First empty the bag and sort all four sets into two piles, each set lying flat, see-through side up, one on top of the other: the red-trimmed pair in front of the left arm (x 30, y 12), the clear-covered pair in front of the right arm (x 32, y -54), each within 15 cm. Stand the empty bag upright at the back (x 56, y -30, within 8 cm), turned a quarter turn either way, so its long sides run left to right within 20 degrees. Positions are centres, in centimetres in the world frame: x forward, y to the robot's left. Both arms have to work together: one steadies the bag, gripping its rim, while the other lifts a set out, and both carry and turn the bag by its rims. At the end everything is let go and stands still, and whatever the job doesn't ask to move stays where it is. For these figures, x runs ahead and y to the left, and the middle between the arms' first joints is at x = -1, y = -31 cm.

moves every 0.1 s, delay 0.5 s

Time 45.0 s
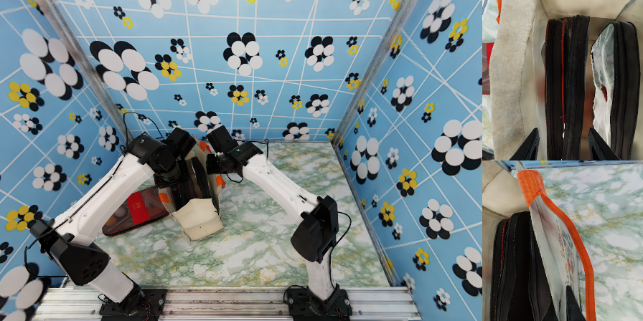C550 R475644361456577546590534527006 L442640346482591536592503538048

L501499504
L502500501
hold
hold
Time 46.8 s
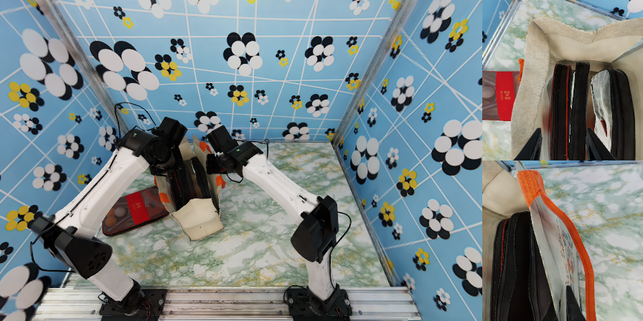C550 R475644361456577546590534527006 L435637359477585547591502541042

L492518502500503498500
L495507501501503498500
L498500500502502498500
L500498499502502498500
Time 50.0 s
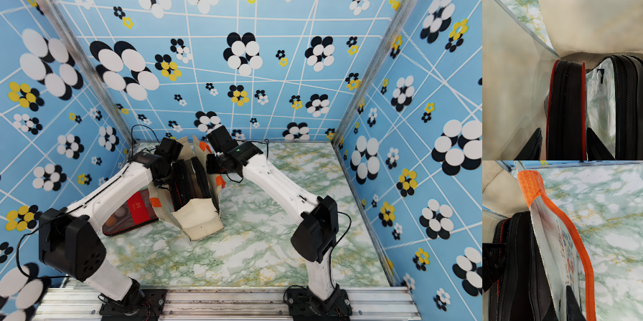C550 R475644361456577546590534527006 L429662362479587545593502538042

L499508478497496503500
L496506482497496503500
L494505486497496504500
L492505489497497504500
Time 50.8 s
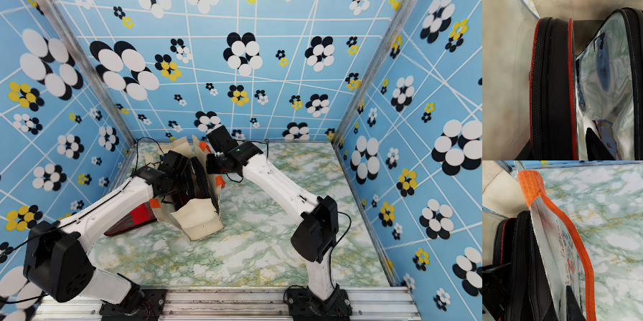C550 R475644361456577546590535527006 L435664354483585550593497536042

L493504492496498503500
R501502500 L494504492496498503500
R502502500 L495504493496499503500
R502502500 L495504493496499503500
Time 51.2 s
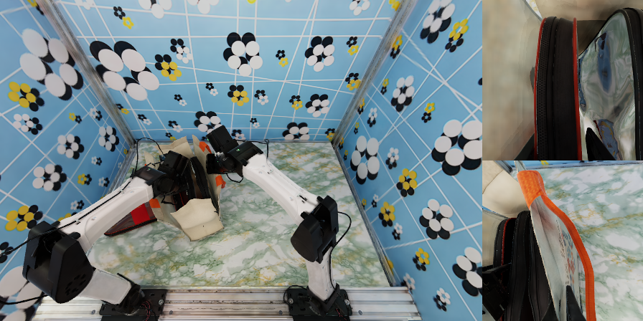C550 R475644361456577546590535527006 L435664354483584551593497537042

R502502500 L495504493496499503500
R501502500 L497507494496500503494
R501502500 L498510494496500503494
R501502500 L498510494496500503460
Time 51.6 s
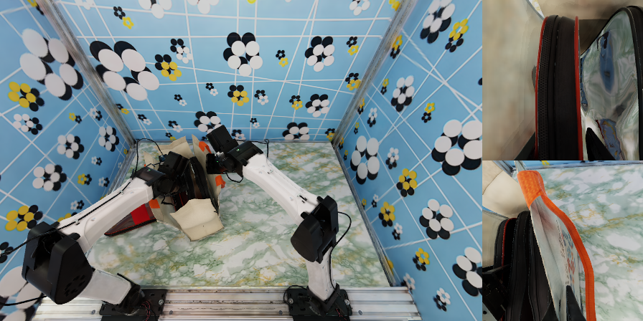C550 R475643361456577546589535528006 L435664354482584550593498538042

R502502500 L498510495496500502463
R502502500 L497509495496500502474
R501502500 L497509495496500502477
L497509495496500502477
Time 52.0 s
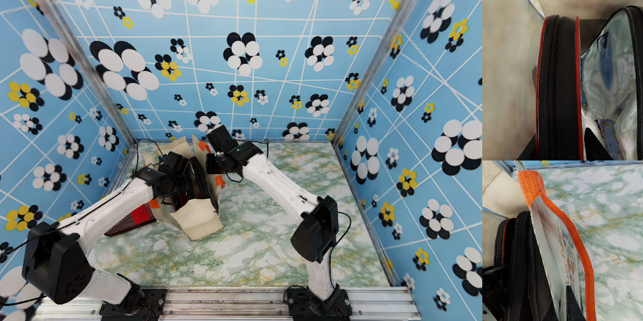C550 R475643361456577546589535528006 L435664354481584550592498538038

L497509495496500502477
R501502499 L497509495496500502490
R501502499 L497509495496501503490
R501502499 L497509495496501503490
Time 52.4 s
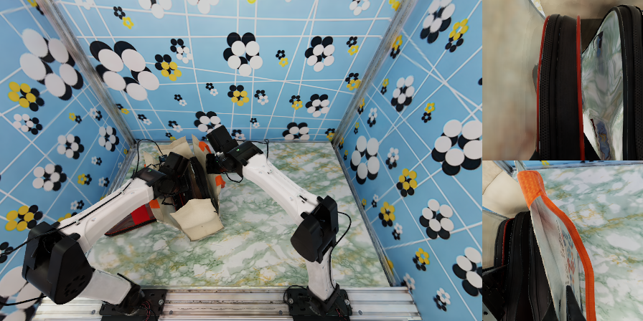C550 R475643361456577546589535528006 L435665353481584551592498538024

L497509495496500502490
L497509495496500502490
L497509495496500503490
L497509495496501503490
L497509495496501503490
L497500495496501503490
L497491495496501503490
L498477495497501503490
L498464496498502503490
L499448499501503503490
R500497501 L501436504505503503490
R500496502 L501427507508503502490
R500495502 L501425507509503502490
R499495502 L499425507511503501490
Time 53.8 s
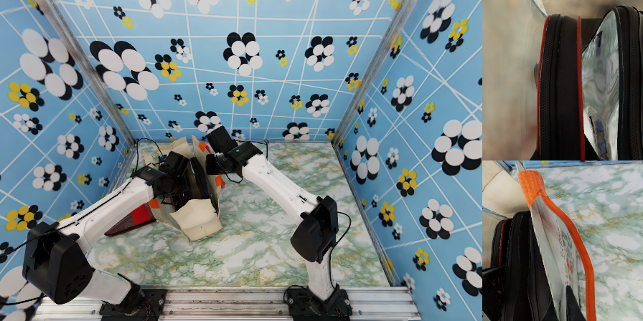C550 R475644361456578546590534528006 L434663352480585548592500539023

R498495502 L499426506512503500490
R498495501 L498423502514504497490
R498495501 L498418500516504494490
R498495501 L495413495518506490490
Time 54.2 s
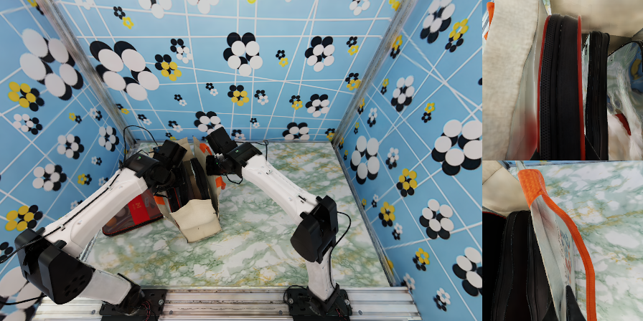C550 R475645360457578545590534527006 L434648350479586546592502538023

R498495501 L494410491520507486490
R498495501 L490413484521511486490
R498495501 L488413477522514486490
R498496501 L483416467523519488490
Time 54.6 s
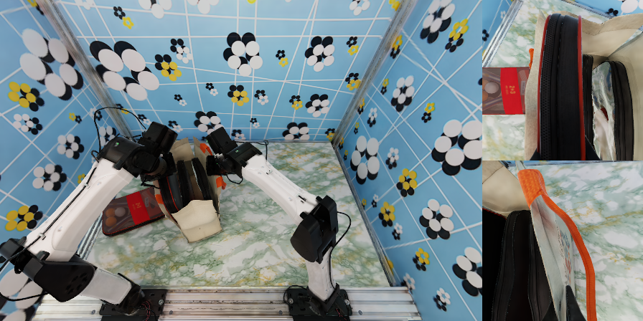C550 R475645360458578546590533527006 L434632349480584551593499538023

R499498501 L480417461526522491490
R499499501 L480435463526525498490
R499498501 L485450469526527505490
R498498501 L491469483525529511490
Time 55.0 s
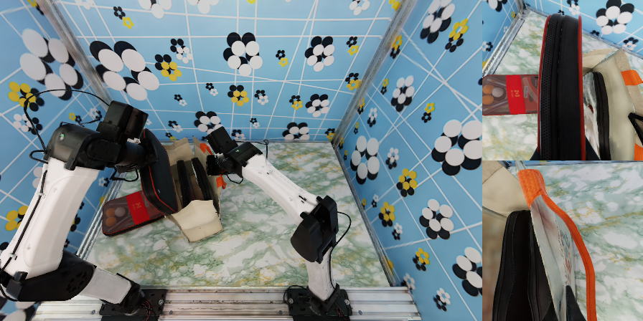C550 R475645361457578545590533528006 L429609344490579560593486535023

R498498501 L494480497525529515490
R498498501 L494486510527529519490
R498498501 L493483518531529522490
R498498501 L491482522535528525490
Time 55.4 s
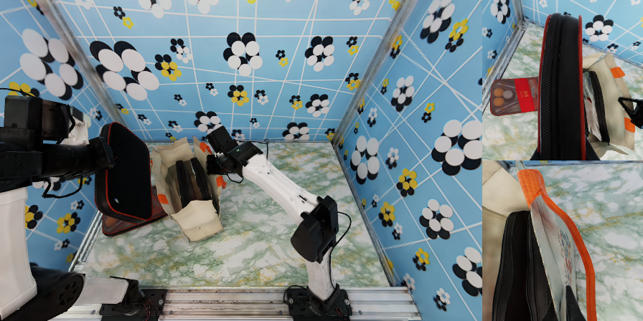C550 R476644361457578545590533528006 L416595330500574568594478524023

R498498501 L490481523537528527490
R498499501 L488484524538528530490
R498499501 L486485525538528532490
L485488526538528535490
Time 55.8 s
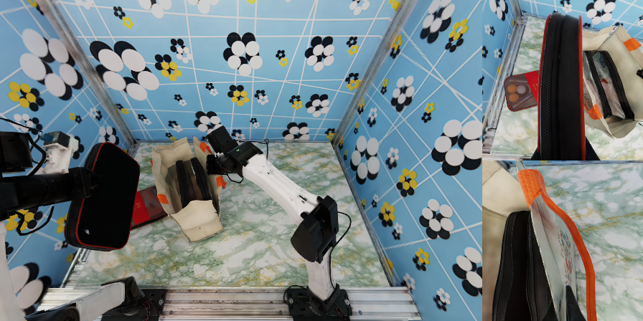C550 R476644361457578545590533528006 L408604318505576565599486509023

R498499501 L485489526539529538490
L485492525539529541490
L485493524539530543490
L486493524539531545490
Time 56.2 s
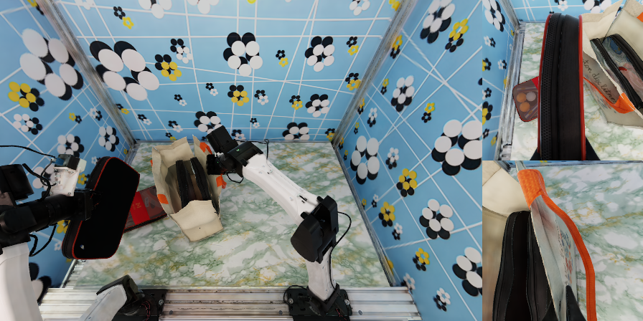C550 R475644361457578545590533528006 L403616316505572570600498495023

L487493523539532547490
L489493522539532548490
L490493520539532550490
L492492519538532551490
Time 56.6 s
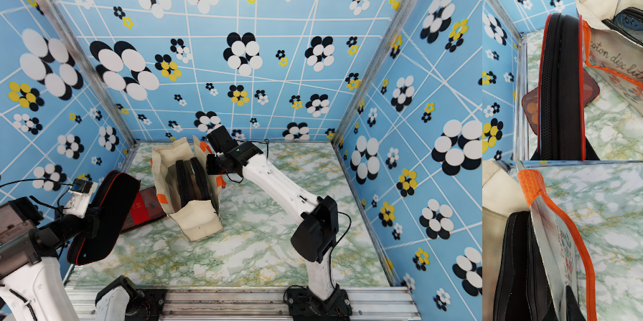C550 R475644361457578546590534527006 L396636316504563578596519480023

L492492518537531552490
L492498517533528551490
L491505514529524548490
L492507512524519544490
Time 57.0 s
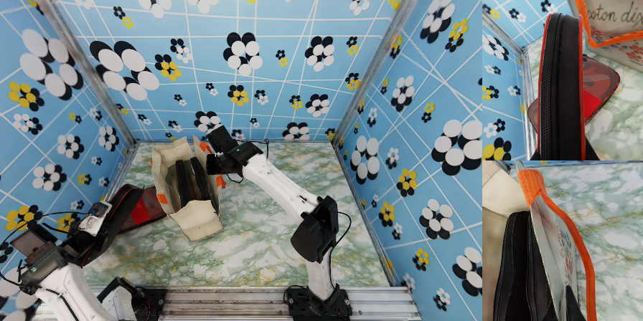C550 R475644361457578546590534527006 L391655316506551586586542469023

L492507511521516540490
L493505513517513536490
L494503515515511533490
L495499519513509529490
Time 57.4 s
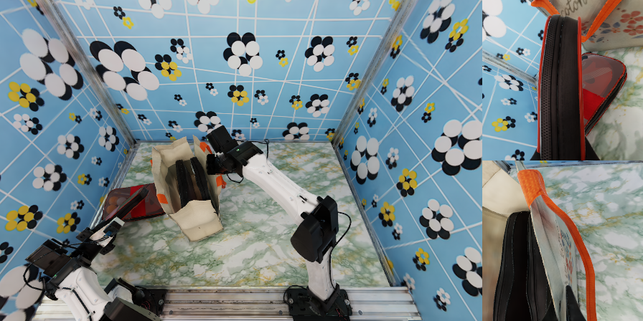C550 R475644361457578546590534527006 L391664319514532594559573466023

L496496523512508526490
L501492528512508521490
L507489530512509516490
L514489530511510509490
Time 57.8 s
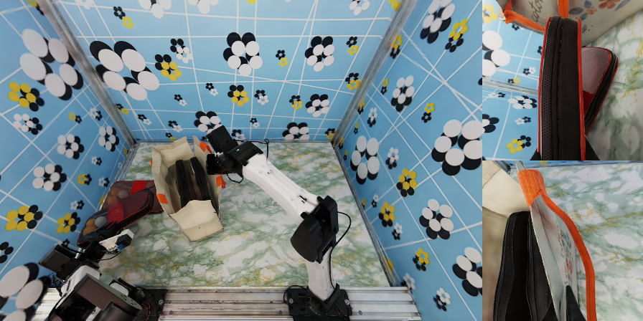C550 R475644361457578546590534527006 L390672321520524595532590471023

L519490528510510504490
L514496519509508503490
L509501511507506503490
L505503505506504502490
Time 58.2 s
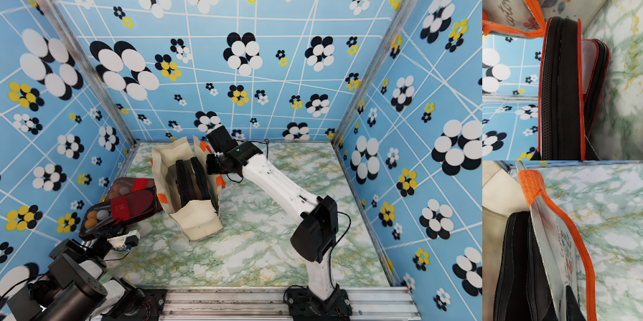C550 R475644361457578546590534527006 L390678326522524595512596473023

L504505503505504501490
L504505503504504500490
L504505503502503499490
L504503502501503498490
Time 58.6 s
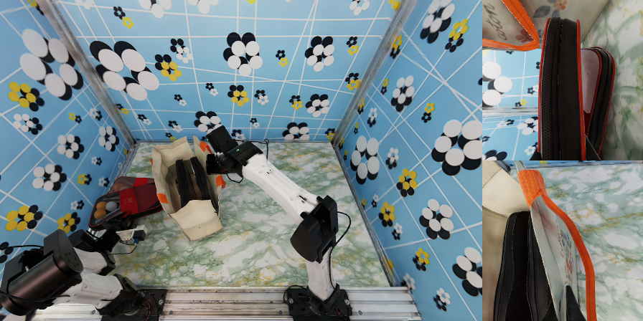C550 R475644361457578546590534527006 L394680333527521594507597477024

L505502502500503498490
L505502502500503498490
L505502502500503498490
L505502502500503498490
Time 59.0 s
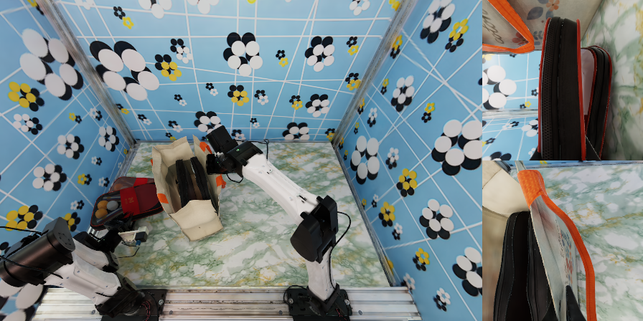C550 R475644361457578546590534527006 L394681333528517595503598481023

L505502502500503497490
L504501502499503498490
L504501501499503498490
L504501501499503498490
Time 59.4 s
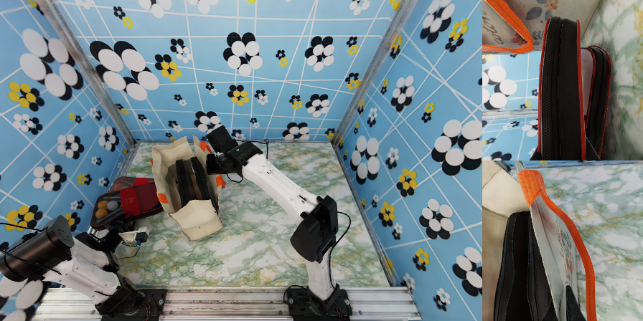C550 R475644361457578546590534527006 L394682333528517595503598482023

L504501501500503498490
L504501501500503498490
L504497499
L504492497
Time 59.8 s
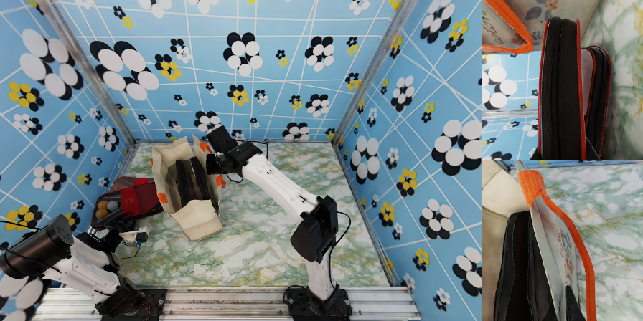C550 R475644361457578546590534527006 L394682334528516595503598482023

L504486497
L504481497
L502476505500505499490
L500471513502507501490
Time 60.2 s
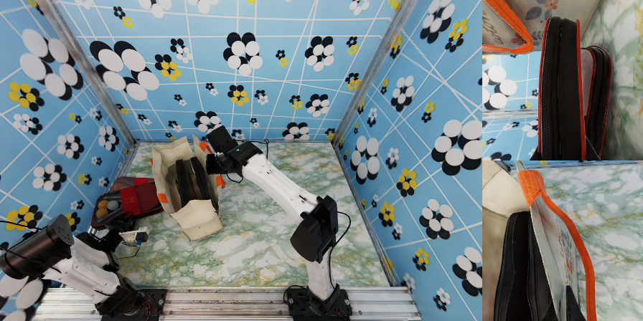C550 R475644361457578546590534527006 L394682334528516595503598482023

L495473526504513502490
L492476535506518504490
L491486534508518505490
L495496528509516505490
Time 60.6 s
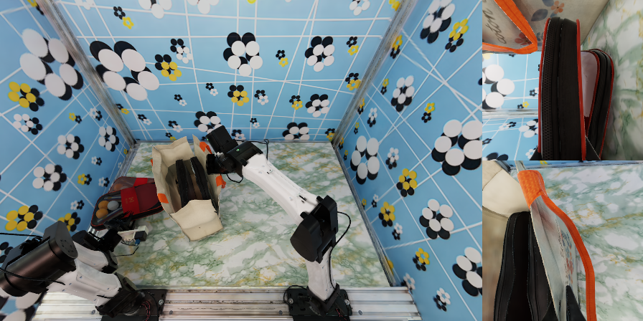C550 R475644361457578546590534527006 L395680333529519594507597478023

L501504514509512505490
L504508506508509503490
L505508501507507502490
L505510500505505501490
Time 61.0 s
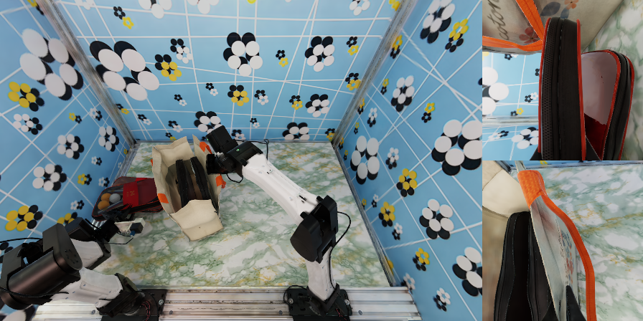C550 R475644361457578546590534527006 L392678341537522590508596473023

L505507499503504500490
L505504498501503499490
L505503497500503498490
L504502497500503498490
